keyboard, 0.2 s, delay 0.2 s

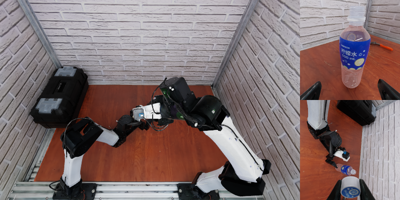R 10 480 347, -56 65 51, -11 -67 74, 29. L -10 785 525, 64 17 75, 76 -5 -64, 92. Camera 893, 1 78 63, 100 -2 0

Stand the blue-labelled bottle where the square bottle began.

R> x12 L> d3 f2 w2 i1
